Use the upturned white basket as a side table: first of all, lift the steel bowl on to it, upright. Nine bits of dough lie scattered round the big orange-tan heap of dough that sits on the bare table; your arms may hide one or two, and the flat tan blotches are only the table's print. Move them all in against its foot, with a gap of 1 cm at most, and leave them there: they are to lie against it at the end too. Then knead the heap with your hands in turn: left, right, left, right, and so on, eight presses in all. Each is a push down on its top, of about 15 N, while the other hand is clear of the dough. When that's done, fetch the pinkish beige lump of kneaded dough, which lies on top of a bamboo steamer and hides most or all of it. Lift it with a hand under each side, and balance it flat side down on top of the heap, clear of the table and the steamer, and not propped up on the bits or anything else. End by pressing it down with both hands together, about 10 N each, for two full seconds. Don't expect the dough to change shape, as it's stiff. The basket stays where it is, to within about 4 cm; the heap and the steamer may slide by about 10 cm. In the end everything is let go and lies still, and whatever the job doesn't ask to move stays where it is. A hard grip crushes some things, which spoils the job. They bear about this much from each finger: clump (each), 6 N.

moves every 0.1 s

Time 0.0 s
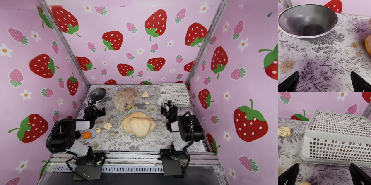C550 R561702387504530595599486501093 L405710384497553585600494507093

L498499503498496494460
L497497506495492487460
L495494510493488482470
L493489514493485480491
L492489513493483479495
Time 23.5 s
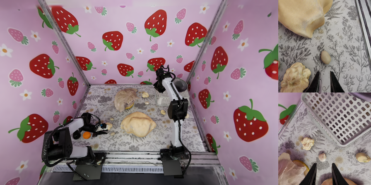C550 R539682412498594533572524435028 L431713329571571502502501400019

R469543502491478496500
R469543504492478497500
R469544506493479498500
R469545506494480499500
R477535504495486500500
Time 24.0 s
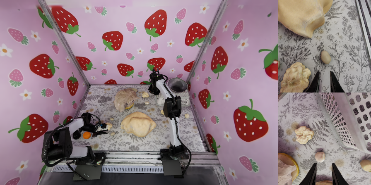C550 R529695414496597525588516454028 L431713329571571502502501400019

R479532504496487500500
R481530504496488500500
R480531504496488500500
R483528501496491501500
R485527499496492501500
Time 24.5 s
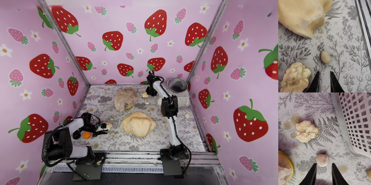C550 R524701415494597523593514466027 L431713329571571502502501400019

R487524499496493501500
R488526499495493501500
R488528498495494501500
R488526498495494501500
R488523498496495501500
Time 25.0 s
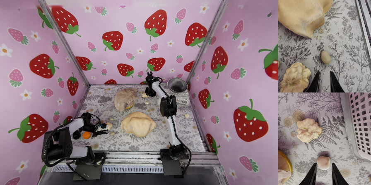C550 R521705416492597522595514472027 L431713329571571502502501400019

R488523497495495501500
R489523498495495501500
R491521498496497501500
R493518496496498501500
R494516495496499501500
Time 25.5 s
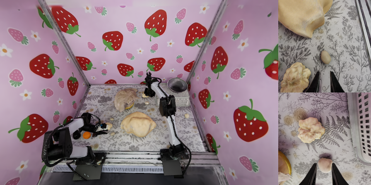C550 R520707417492597521596514475027 L431713329571571502502501400019

R495516495496499501500
R495516494495499501500
R495516494495499501500
R495516494495499500500
R497513495496499500500
R499507496
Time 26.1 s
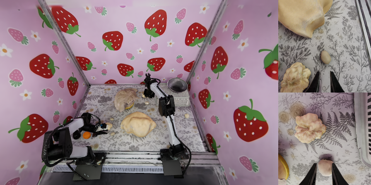C550 R518711416491598518596513476027 L431713329571571502502501400019

R501501498
R502499498
R502500499
R502500499
R502500499
R502499499
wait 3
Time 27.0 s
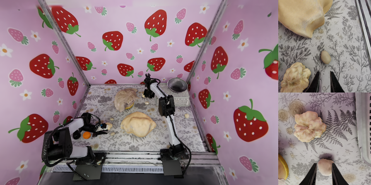C550 R518711415491598517596513476027 L431713329571571502502501400019

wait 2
R503511495494500501500 L497512504501500506500
R506522490489500501500 L495524508502500512500
R505528491487500502500 L496530507501500514500
R505529494487500502500 L497533503500500513500
R503522499491500502500 L499528500499498510500
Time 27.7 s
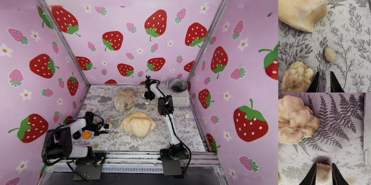C550 R520720413490599505596511475027 L431719332562578503499504400019

R501515501493500502500 L500522501501497508500
R496500501498499503500 L509513502501496503500
R492489502502498504500 L517506501500496499500
R492490495502498503500 L523502501500495496500
R492492489500498502500 L524500501501493494500
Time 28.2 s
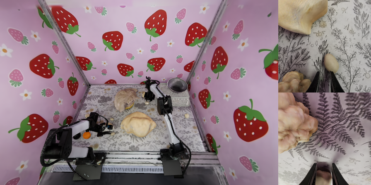C550 R519723412488599501596512475027 L436722332559581504500505400019

R494489481497497501500 L525500501501492493500
R493485473494495501500 L526499501501491492500
R491485468491494500500 L526500501501491492500
R491485464489493500500 L525500502501491492500
R490485464488496500500 L523500503501492492500
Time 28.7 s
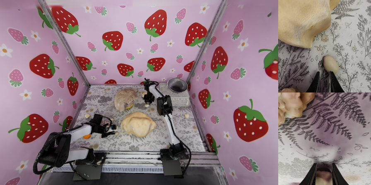C550 R517724404489599491597508479027 L445721331562577510509506401019

R491485463487500500500 L521500505501492493500
R491485462487503500500 L521499506502492493500
R491484462487506500500 L521498506503492493500
R490484462487510501500 L520500506502492494500
R489484463487513501500 L518503506501492494500
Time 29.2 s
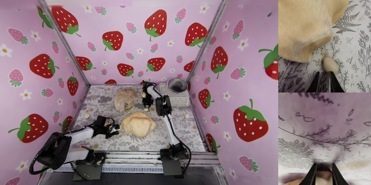C550 R515723392490597476597504476027 L453721331567573514516504401019

R488485469489516502500 L518502508502492494500
R487487473491517502500 L518502508502492494500
R488487477492516502500 L519501509503492495500
R489486480494515502500 L519500509504492495500
R491486485496512502500 L517501508503493495500
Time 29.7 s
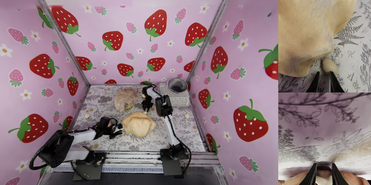C550 R512723383485593467592501460027 L459721332569570518523502403019

R493488487497510501500 L517501507503494494500
R494487492499506501516 L517499508504497495500
R495487493499504501516 L518497509506499495500
R497484496501502500509 L517497505506502496512
R499482499502501499500 L516496501506503495512
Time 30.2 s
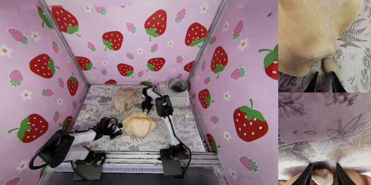C550 R512723381484593466589500455043 L460722332568570521529500404026

R502479500502502498500 L515495498505505494507
R506478501502502497500 L515493493505508493500
R504480503503501497500 L511493492504508493500
R503481506504501498500 L509493490503507493500
R501483507504500499500 L506494489502507493500
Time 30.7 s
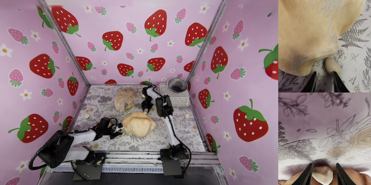C550 R512722382485593467589499455043 L459722333568570522530501405029

R500485508504500499500 L504494488501507492500
R500487508504500500500 L501495487500507493500
R501489505503500499500 L502496488500506494500
R501491502 L501497492501504495500
R500491502502500500500 L500498498502502497500
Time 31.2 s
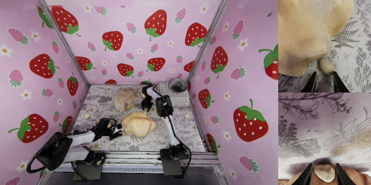C550 R511721383484594470590501455043 L460720330572567518526498403029

R500490502 L500499500503501498500
R500490502 L500499501503501498500
R500491502 L500499500503501498500
R500491502 L500499501503501498500
R500490503 L500499501503501498500
R500491502 L500499501503501498500
R500491502 L501498501503501498500
R501492501 L501498501503501498500
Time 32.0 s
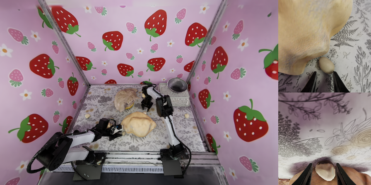C550 R511720384484594471590502455043 L460721329572567518525499403029

R501494500 L502497502503501498500
R501496500 L501497502
L501498501
hold
hold
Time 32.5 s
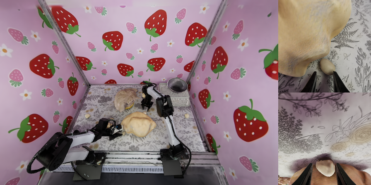C550 R511718384484594471590502455043 L460720330573565519525501403029

hold
hold
R501488502504500497500 L497489499500500496500
R502475504508500495500 L494476498501500491500
R511474495509496495500 L484476502500504496500
R518477484508491497500 L477485502496510504500
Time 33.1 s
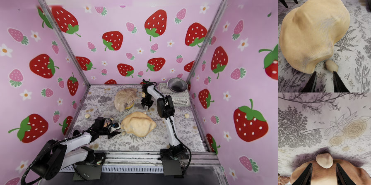C550 R513712384487597477590502457043 L457713333577559523526504404029

R527491472504487497500 L471498504493515513500
R530504469502484498500 L470501504493519517500
R530512471501482499500 L468506499492521519500
R531512474502482500500 L466508494491522520500
R531509475503481500484 L464508494492521521500
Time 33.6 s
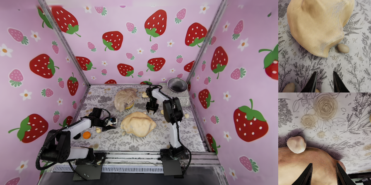C550 R524709369493597476597501474039 L445711342568573510508506400029

R531507475503480500484 L461508496493520523500
R531507474503479500491 L460508496494520524500
R532508474502479500500 L459507497494520525500
R535510475502478500500 L458507497495519525500
R537510477501477500500 L457506498495519525500
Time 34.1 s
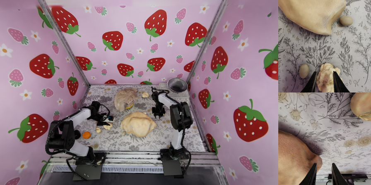C550 R537709358497597478600502496028 L432711348548588500485509402029

R539509480501476500500 L456506499496519524500
R541509482501475500500 L456505500496518524500
R542509484500473499500 L456504501497518524500
R543509485500472499500 L457503501498518524500
R544509487499471499500 L467503497496513519500
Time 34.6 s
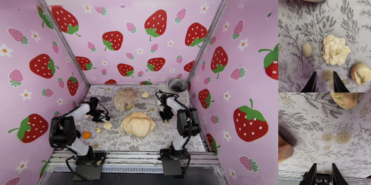C550 R553709351503598480597502522028 L419711354525597500464510407029

R546509488499471499500 L478504492494508513500
R546509490499470499500 L486504488492504508500
R546509491499469499500 L490503488492502506500
R545509494498469499500 L492502488492501505500
R545509496498469499500 L493502488492501504500
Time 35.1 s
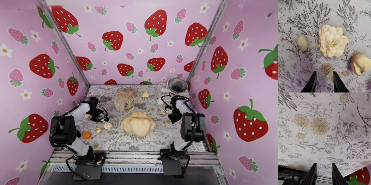C550 R571708349508598484587501550027 L416712354518598499458507409029

R545509500498468499500 L495502489493500503500
R545510502498468500500 L496501491494500502500
R544509507498469500500 L498500494496500501500
R544509512498469500500 L499499497
R542509519498470499500
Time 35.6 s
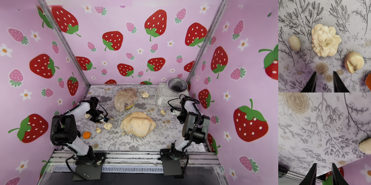C550 R589708350513598488567500574027 L414712352516598493458500409029

R542509525498471499500
R541510527498473500500
R540510528498474500500
R527510520497480500500
R523511518497482500500
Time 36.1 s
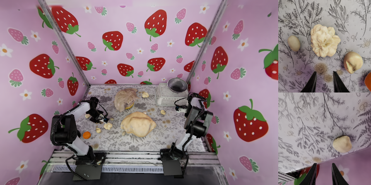C550 R603708359516598493546499589027 L414712352516598492458500409029

R521511515497483501500
R524512516497485501500
R518513511497489501500
R514513510497490501500
R511513509497491501500
